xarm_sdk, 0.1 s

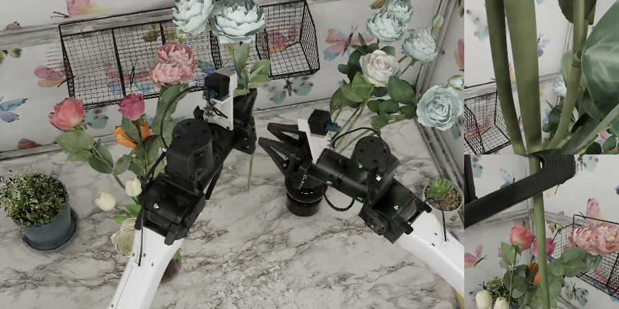R 315 -42 501, 66 74 10, 75 -66 -3, 32. L 343 -10 584, 74 -68 5, -67 -72 14, 3. Camera -377 176 1460, 57 -12 -81, -21 -98 0
right.set_servo_cartesian([314.7, -42.2, 501.1, -15.8, -83.8, -115.7])
right.set_gripper_position(292)
left.set_servo_cartesian([342.8, -9.7, 583.5, 71.9, -81.3, 65.4])
left.set_gripper_position(28)

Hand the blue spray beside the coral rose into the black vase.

right.set_servo_cartesian([330.2, -19.3, 520.9, 0.5, -81.9, -131.9])
right.set_gripper_position(301)
left.set_servo_cartesian([341.2, -8.4, 584.5, 72.1, -81.3, 65.1])
left.set_gripper_position(0)
